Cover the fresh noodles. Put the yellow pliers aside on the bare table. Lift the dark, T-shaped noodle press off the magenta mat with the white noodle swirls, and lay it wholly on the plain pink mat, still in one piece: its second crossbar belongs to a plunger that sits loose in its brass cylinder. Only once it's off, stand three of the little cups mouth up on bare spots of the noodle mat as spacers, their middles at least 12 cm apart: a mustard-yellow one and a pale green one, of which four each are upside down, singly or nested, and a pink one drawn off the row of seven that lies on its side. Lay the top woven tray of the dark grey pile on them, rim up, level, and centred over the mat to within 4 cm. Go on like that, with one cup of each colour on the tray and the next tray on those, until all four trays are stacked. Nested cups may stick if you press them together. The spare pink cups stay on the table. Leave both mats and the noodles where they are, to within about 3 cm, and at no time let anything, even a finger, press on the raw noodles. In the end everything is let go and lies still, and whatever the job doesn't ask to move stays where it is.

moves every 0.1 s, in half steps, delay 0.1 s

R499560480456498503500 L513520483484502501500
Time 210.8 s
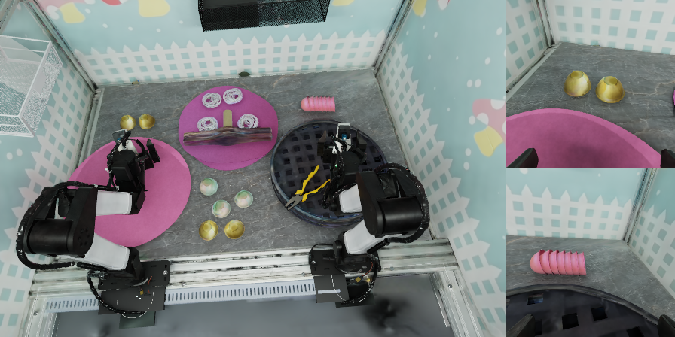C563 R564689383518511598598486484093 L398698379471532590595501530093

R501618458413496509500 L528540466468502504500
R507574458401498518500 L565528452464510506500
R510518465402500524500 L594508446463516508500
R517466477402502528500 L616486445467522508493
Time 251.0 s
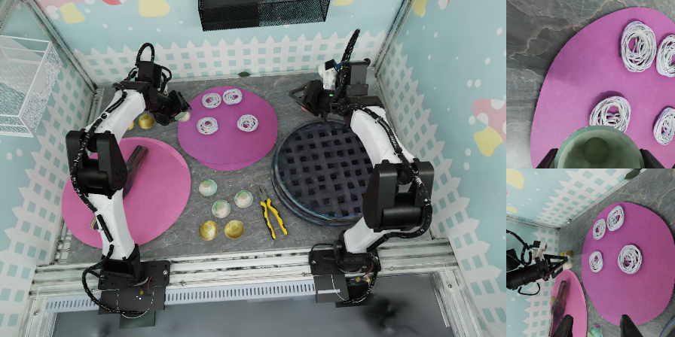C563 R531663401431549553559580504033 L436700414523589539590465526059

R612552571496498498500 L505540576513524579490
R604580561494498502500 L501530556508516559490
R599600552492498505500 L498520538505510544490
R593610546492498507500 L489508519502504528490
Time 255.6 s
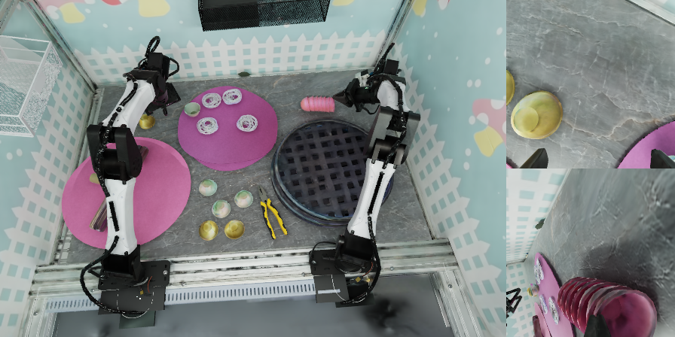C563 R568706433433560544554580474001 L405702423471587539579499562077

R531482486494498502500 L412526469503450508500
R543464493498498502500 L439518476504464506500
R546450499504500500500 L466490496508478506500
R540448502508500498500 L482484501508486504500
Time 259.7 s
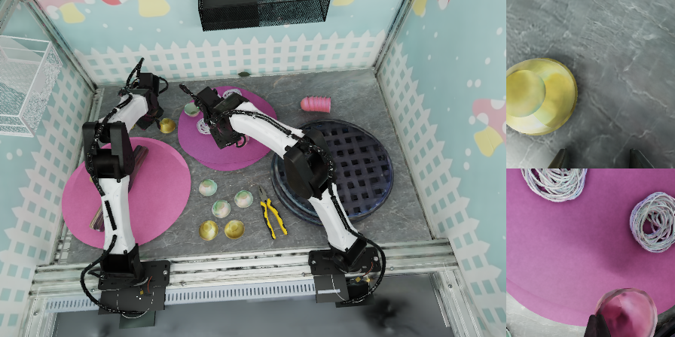C563 R474702383501593537585479549001 L392719417459586530562503579045

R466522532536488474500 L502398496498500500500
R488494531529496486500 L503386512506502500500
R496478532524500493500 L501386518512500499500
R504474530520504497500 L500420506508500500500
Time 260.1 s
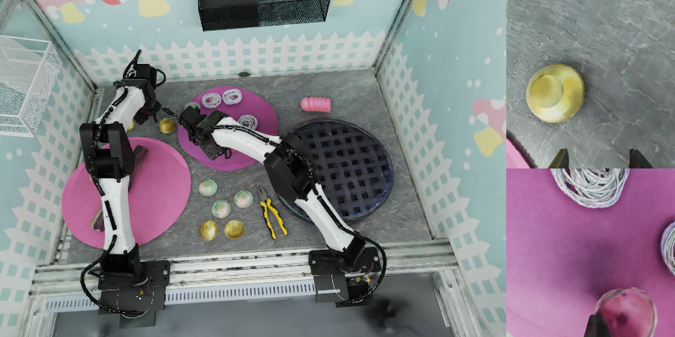C563 R470708384507589544578468553001 L393708418459586530562502578045

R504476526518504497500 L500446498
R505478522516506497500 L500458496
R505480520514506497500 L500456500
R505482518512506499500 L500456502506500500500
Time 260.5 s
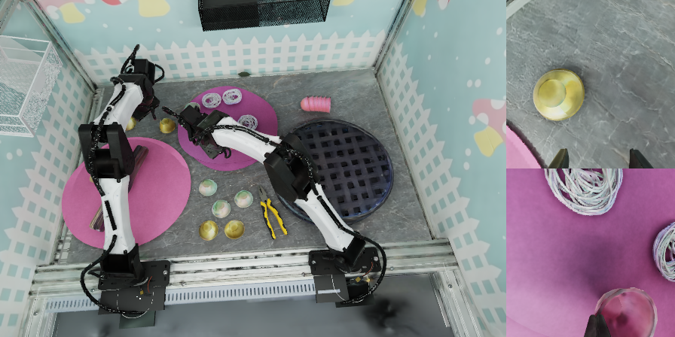C563 R470706386507588548578465552001 L393707418459587528562504578045

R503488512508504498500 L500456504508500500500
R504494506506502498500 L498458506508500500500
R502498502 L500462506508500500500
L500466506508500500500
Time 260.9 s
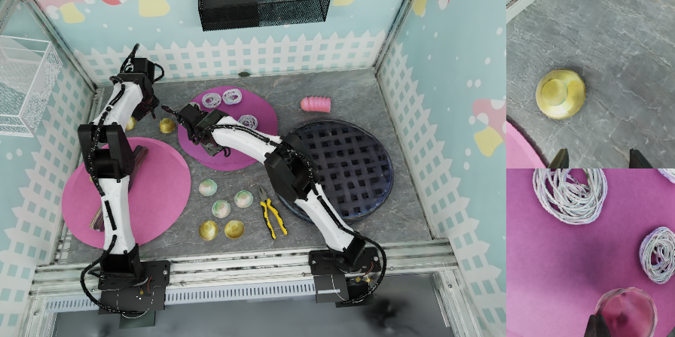C563 R470705388509585551578462550001 L393705418459586529562503578045

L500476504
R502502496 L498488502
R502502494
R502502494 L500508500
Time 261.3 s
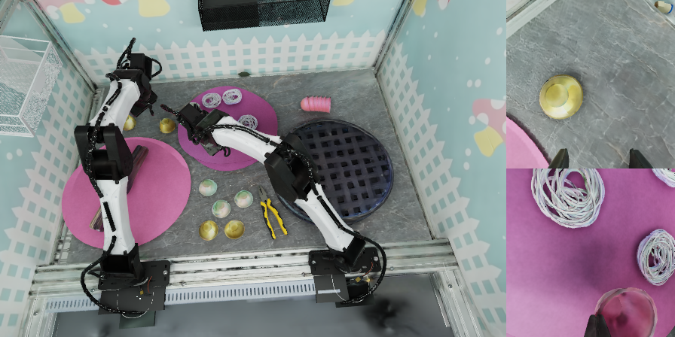C563 R470705388509585552578462549001 L393701418459585532562500579045

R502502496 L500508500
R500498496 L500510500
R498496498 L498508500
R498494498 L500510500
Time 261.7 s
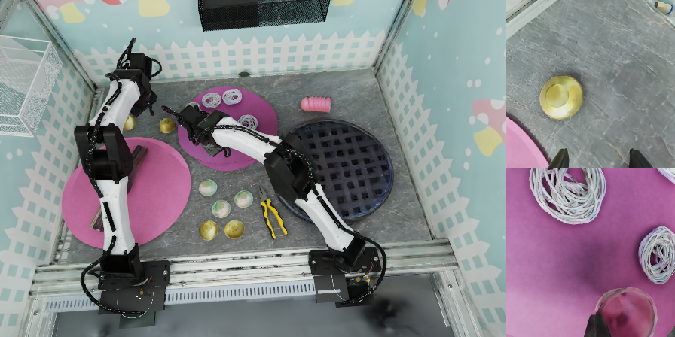C563 R470706387510585551578462550001 L393700419459585532562500579045

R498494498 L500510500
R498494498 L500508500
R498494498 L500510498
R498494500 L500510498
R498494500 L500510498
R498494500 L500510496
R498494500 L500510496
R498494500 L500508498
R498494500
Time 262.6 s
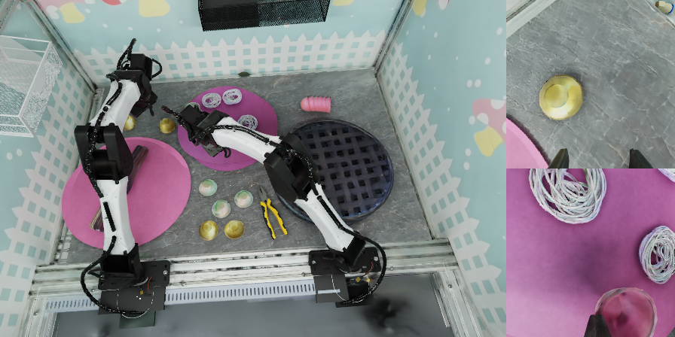C563 R470706387510585551578462550001 L393701418459585532562501579045

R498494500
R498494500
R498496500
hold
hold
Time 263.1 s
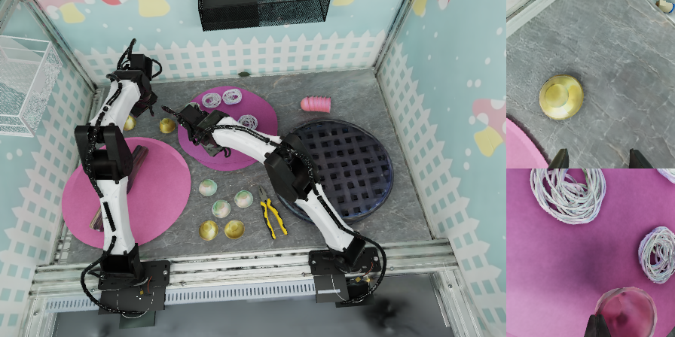C563 R470705387509585551578462550001 L393701418459585532562501579045

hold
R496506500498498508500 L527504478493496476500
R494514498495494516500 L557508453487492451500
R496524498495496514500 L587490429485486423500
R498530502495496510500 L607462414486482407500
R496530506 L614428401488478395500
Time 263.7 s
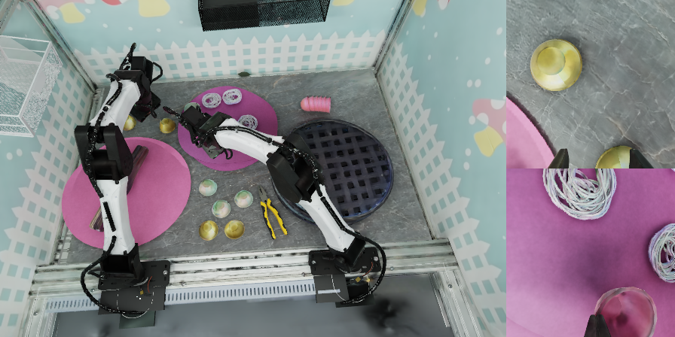C563 R469707385503587549579468552001 L402705411480595523558492581045

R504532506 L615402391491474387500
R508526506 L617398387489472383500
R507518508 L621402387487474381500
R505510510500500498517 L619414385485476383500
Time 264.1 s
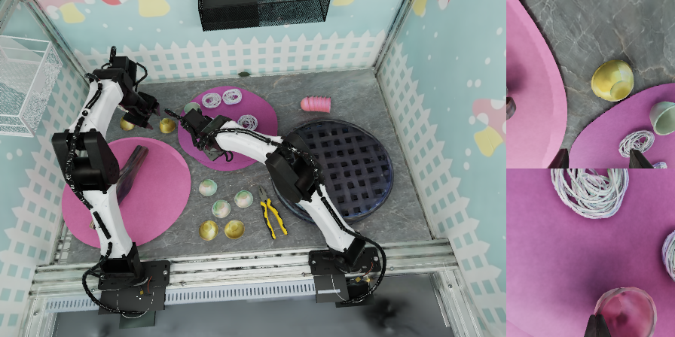C563 R468710385501587549579470553001 L415694396526595519536472589045

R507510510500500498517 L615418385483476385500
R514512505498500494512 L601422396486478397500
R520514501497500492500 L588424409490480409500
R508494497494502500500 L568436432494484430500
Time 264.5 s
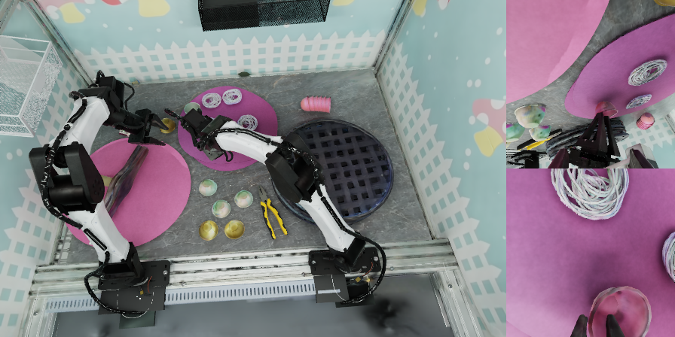C563 R469709385501587549580470552016 L427689379560578514514472595045

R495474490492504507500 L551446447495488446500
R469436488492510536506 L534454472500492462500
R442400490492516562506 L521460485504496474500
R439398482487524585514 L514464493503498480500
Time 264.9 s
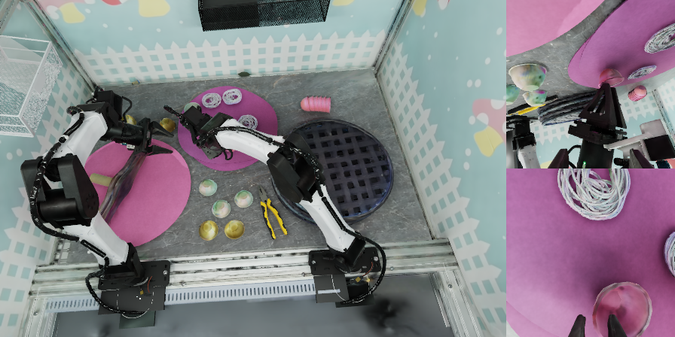C563 R466703383493589545584480551021 L434686371575565515503474597045

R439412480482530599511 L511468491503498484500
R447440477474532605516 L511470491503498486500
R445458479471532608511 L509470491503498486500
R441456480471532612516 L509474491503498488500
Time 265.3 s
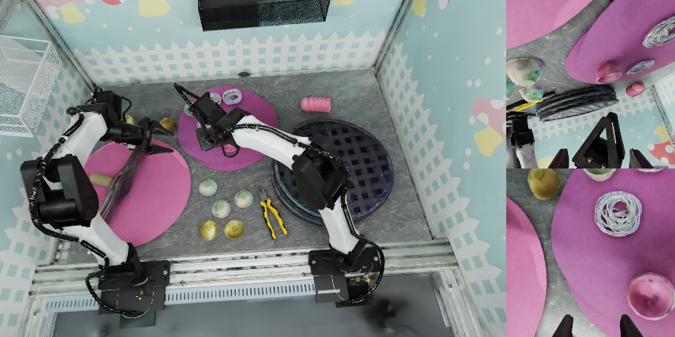C563 R461691379463583542590520539040 L434684371576563516502473596045

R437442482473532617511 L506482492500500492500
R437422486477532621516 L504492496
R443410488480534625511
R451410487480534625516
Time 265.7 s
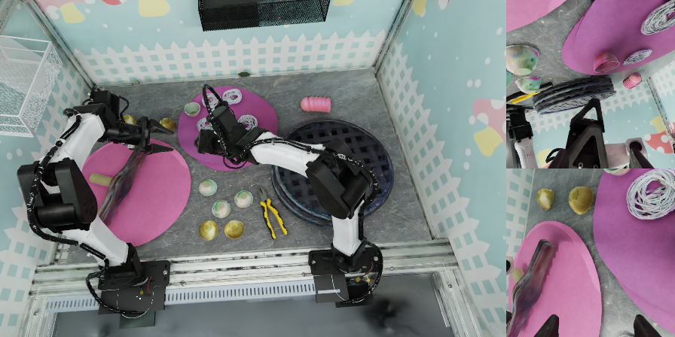C563 R456688373431559542569571513063 L435681370579559517500472596045

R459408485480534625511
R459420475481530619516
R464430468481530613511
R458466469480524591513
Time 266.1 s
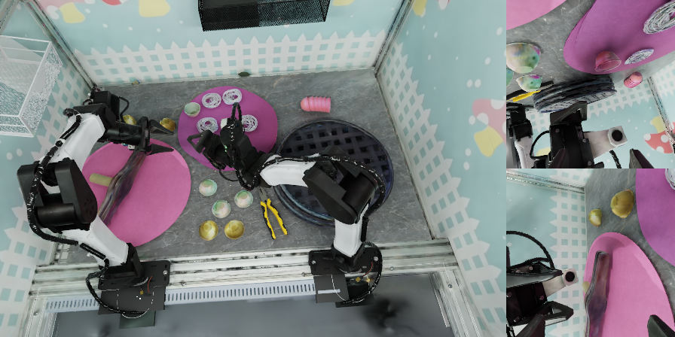C563 R450681367417524550525597494083 L435681370579559517500473596045

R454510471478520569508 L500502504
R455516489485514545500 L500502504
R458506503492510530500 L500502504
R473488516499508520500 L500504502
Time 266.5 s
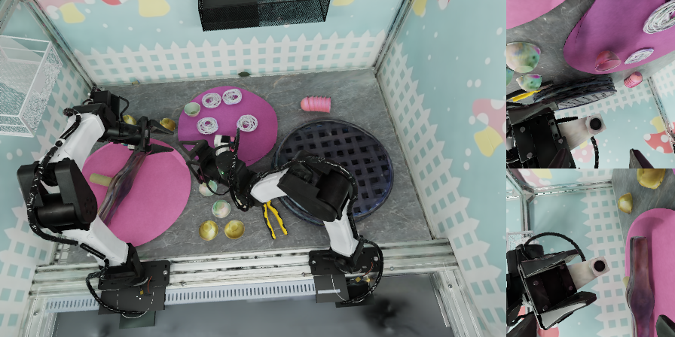C563 R442684362416510553501599483091 L435681370579559517500473596045

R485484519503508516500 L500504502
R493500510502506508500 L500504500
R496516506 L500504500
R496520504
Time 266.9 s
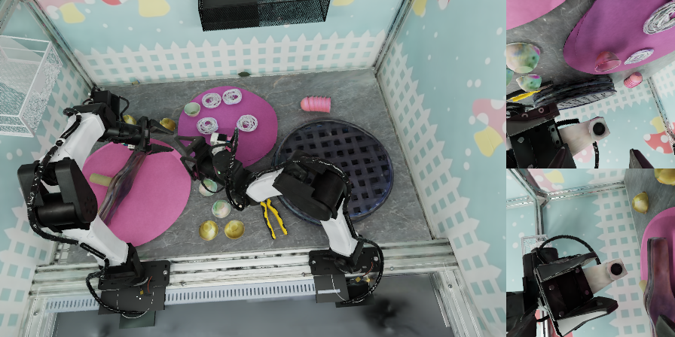C563 R441679364417503555494599484091 L435681370579559517500473596045

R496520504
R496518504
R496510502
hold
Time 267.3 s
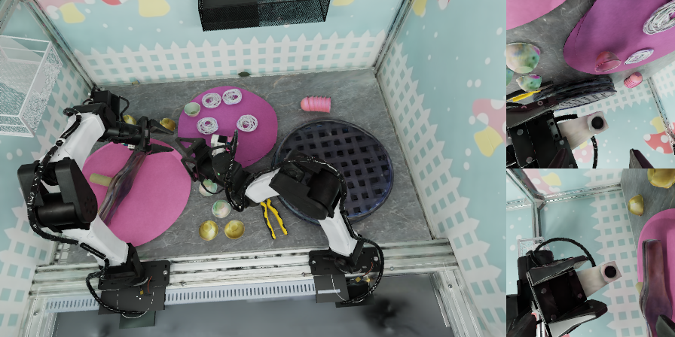C563 R441682364417504556494598484091 L435681370579559517500473596045

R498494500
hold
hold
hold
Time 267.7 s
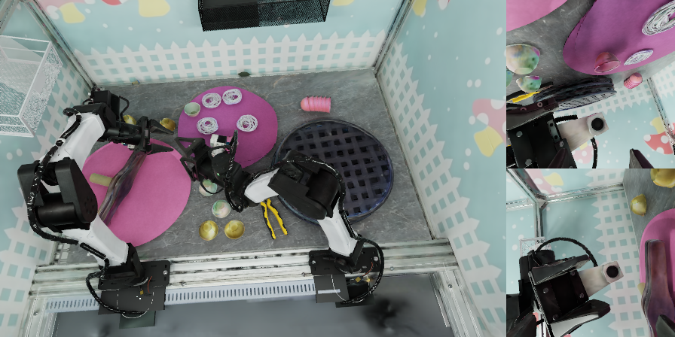C563 R440681364417503556493599484091 L435681370579559517500473596045

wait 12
L494508498511518509500
L488518495525536518500
L479526515538556526505
L472526532548570531505
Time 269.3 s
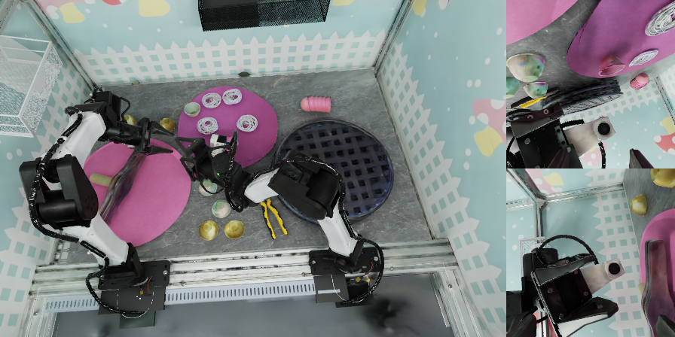C563 R440681364417503556493599484091 L434685371577563512513466593046

L465528550558580536508
L463530552560586538505
L463532550562590540508
L461532552562592540506
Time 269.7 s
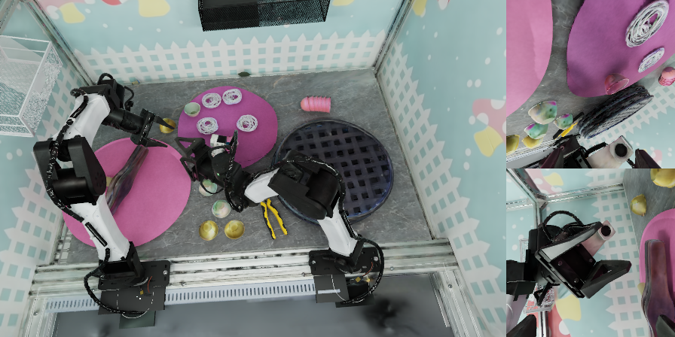C563 R440681364417503556493599484091 L428690382568573505552448568056

L461534554564594542508
L462534558564596542505
L462536562565596544507
L462534566565594544505
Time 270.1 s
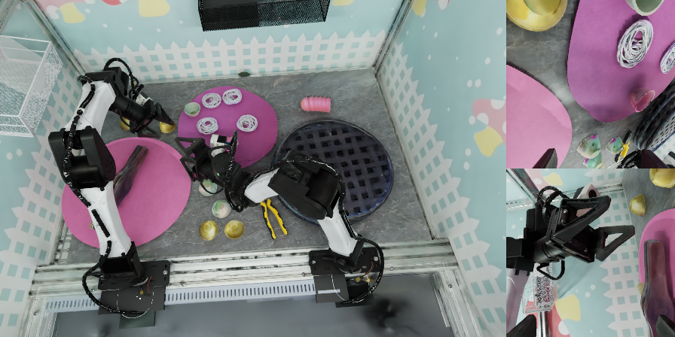C563 R440681364417503556493599484091 L422695393553585503582447521065

L462534570565594544508
L461530582569594544505
L463530584568590542507
L465528582566586542505
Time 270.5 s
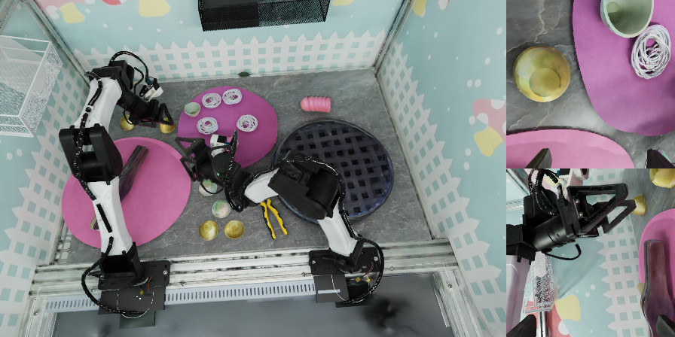C563 R440681364417503556493599484091 L418700401540591508590463475073

L469524572558576538506
L474522565552568533500
L481524547537552524500
L486520533527538520500
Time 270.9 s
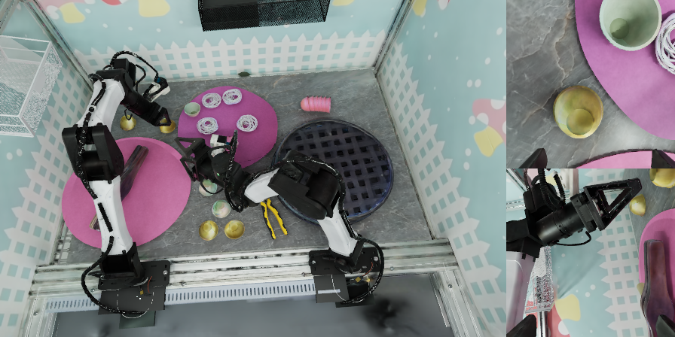C563 R440681364417503556493599484091 L414705409529594519577489437079

L492510526519524513500
L495508518512514507500
L499500514510510505500
L499498514508506502500
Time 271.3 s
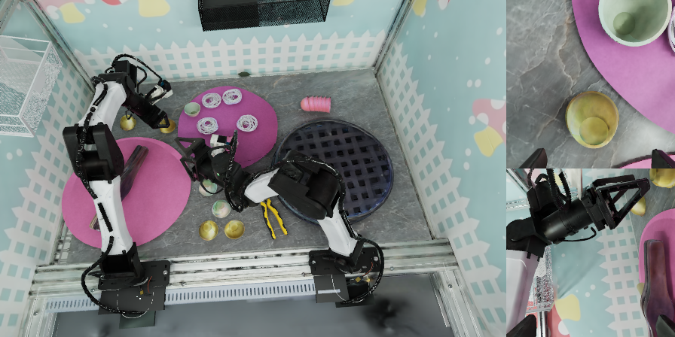C563 R440681364417503556493599484091 L413707411527594522571496430079

L499498512506504502500
L501498510506504502500
L502498508
L502498506
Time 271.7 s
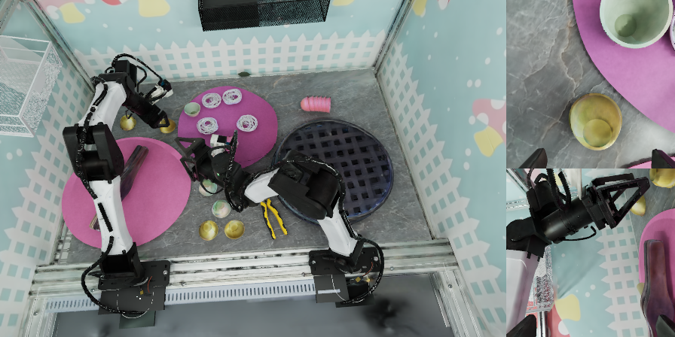C563 R440681364417503556493599484091 L412707412526594524570498429079

hold
hold
hold
hold
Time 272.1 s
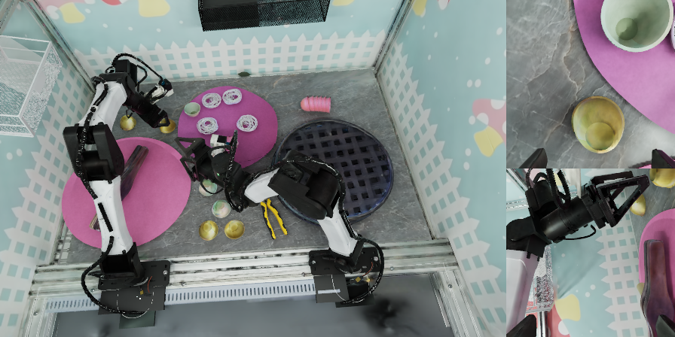C563 R440681364417503556493599484091 L413707413526593524569499428079

L505516510502500500500
L509530521506502500500
L511552517502502500500
L512570507
L506568500
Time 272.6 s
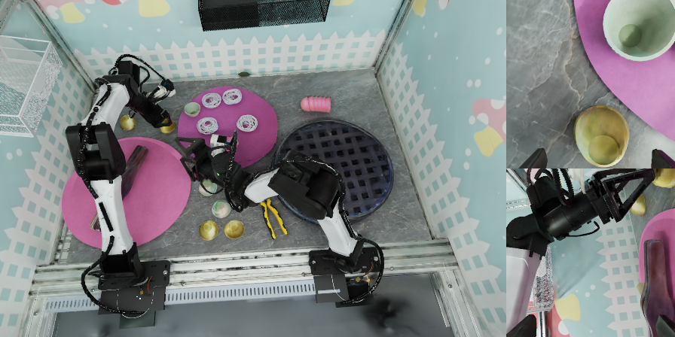C563 R440681364417503556493599484091 L414710415526593526569501427079

L500554500496500500500
L498534506
L498524504
L498518500
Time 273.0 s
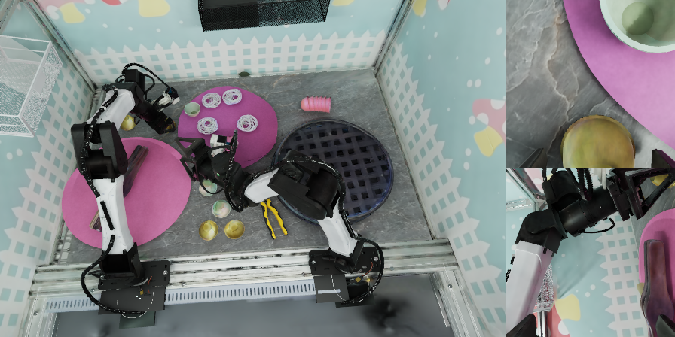C563 R440681364417503556493599484091 L415718414526593524568500427079

L498514498
L498508500
L498504502
L498504500
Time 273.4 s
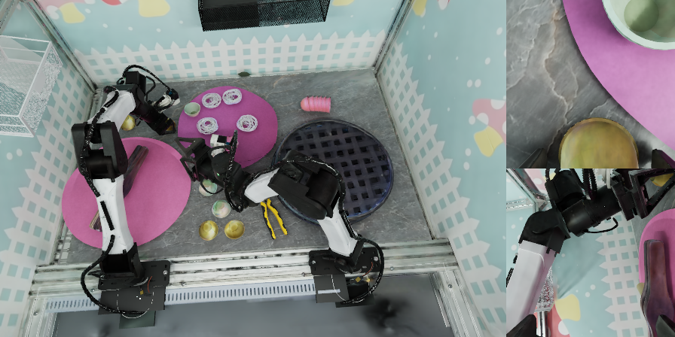C563 R440681364417503556493599484091 L415719414526593524568500427079

L498504500
L498504498
L500504498
L500504498
L500504498
hold
L500504498
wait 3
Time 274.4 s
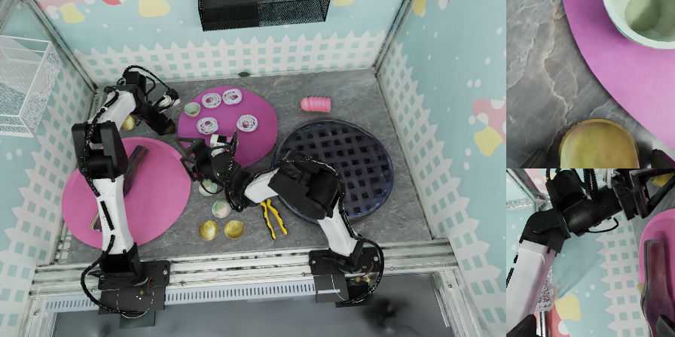C563 R440681364417503556493599484091 L415720414526593524568499427079

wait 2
R520494501502504502500 L500502500
R540488500502508502500 L500506500
R580480499502512502500 L500506500
R610452499504516506500 L500506498
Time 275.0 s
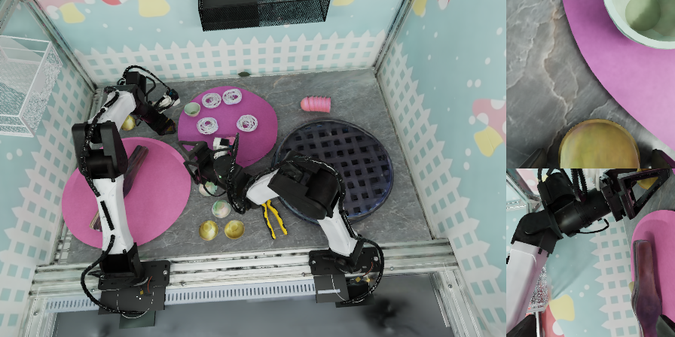C563 R443686362418508556497598482091 L415720414526593524568500427079

R638426503507522510500 L500506498
R648418505509524513500 L500506498
R652428501507524510500 L500506498498500498490
R652440499506524506500 L502506498498500498490
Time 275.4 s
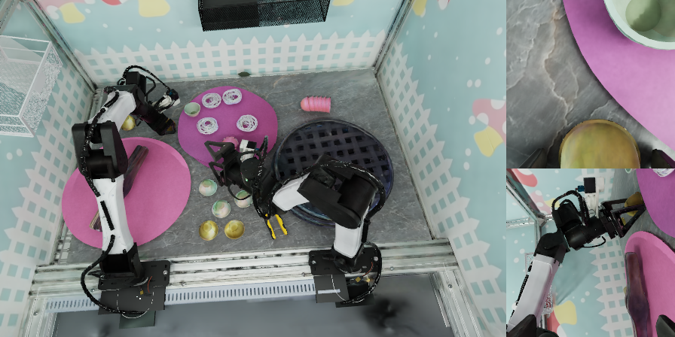C563 R468681361424509565496598482091 L415720414527593524568500427075

R636446500506522506500 L502506498498500500482
R620452499506520506500 L502506498498500500487
R581476491500508502500 L500506498498500500481
R551496483494498500500 L498506496496498500487
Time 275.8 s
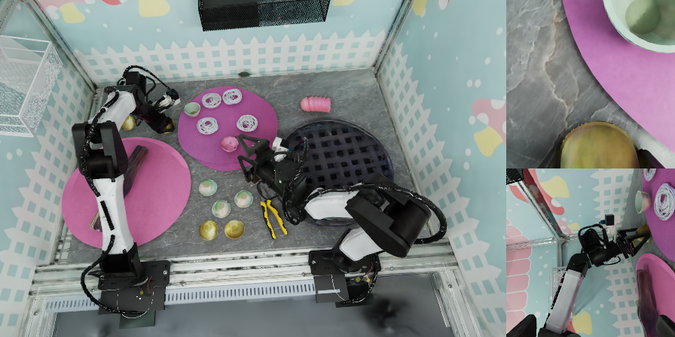C563 R490673362433504574490599486091 L415720414527593525568500427057

R510512473484474497500 L501506490494500500488
R486524465474458496500 L501508484490500499489
R478518463462440498500 L501490478488500499489
R474506460456428501500 L502472472486500499490
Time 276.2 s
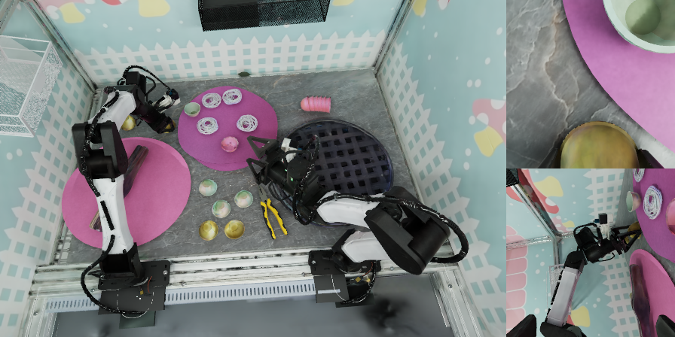C563 R492677359424513564497597476091 L415720414527593524568499427057

R478488467449420507500 L506428502500496494490
R478484465445414509500 L512386541519494491490
R482500461440410504500 L530354532534488476490
R485512455434408502500 L550342501540482462490
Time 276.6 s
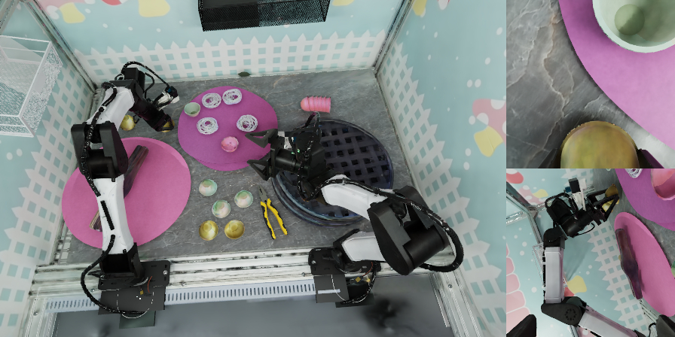C563 R491675361408522532506589455091 L416712416529592526569498428057

R489508457436412502500 L570356438537476448490
R490494461439418506500 L581346419546472441490
R477476485455434509500 L589342427556468435490
R466462502467448512500 L596344440562464432490
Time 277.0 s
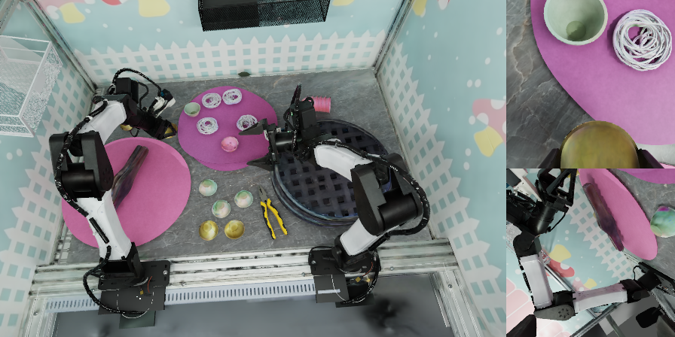C563 R487676362404526490526574438091 L425703395544583535578485439057

R467468480477464511500 L601348450565462428490
R473480456482476507500 L599346450565460424490
R483488445484484505500 L597334456571456420490
R490488459488490505500 L591320458577452415490
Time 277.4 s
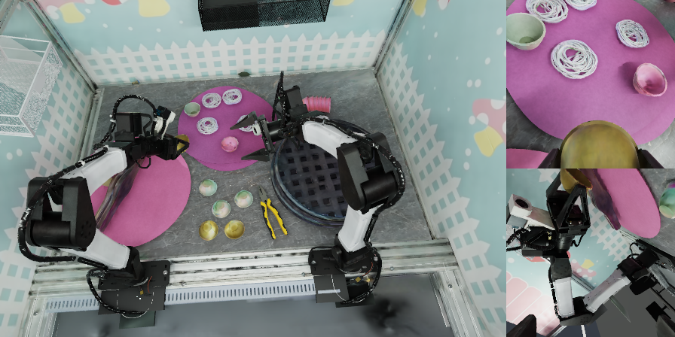C563 R482675361406522475533570437091 L441695377556559558582470450057

R499480480494494506500 L597322454576452412490
R501474486498496506500 L599326450572456408490
R501470488498496506500 L597350456559464413490
R501470488498496506500 L588372463549468421490
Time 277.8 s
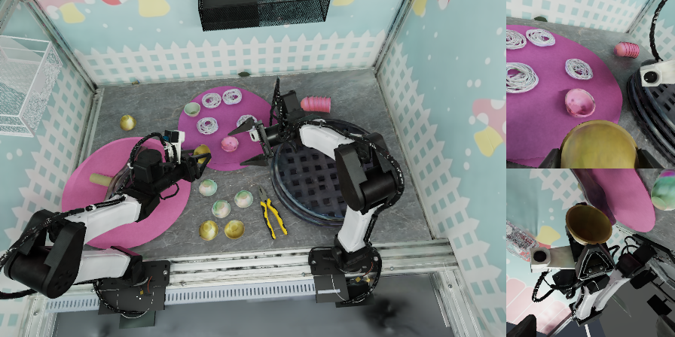C563 R482676360406522474534568435091 L463687362563526573575456451057

R501474490500496506500 L561396482536472436490
R500480492 L541412490529478450490
R500488494 L508410506527480460490
R500496498 L491414511524482467490
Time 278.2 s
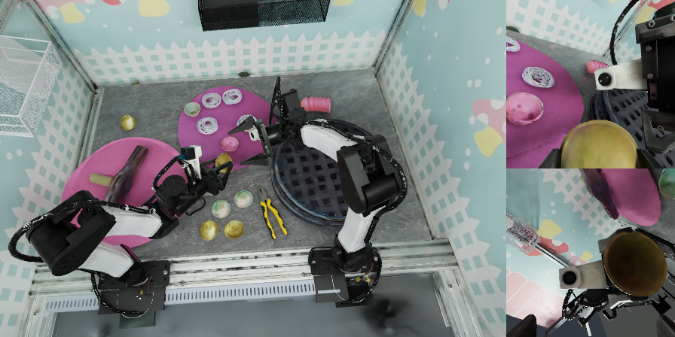C563 R483673359406519473533569435091 L475685357562511578570447452057

L485420511520486473490
L489430509517490479490
L490438507515494481490
L492442505515494483490
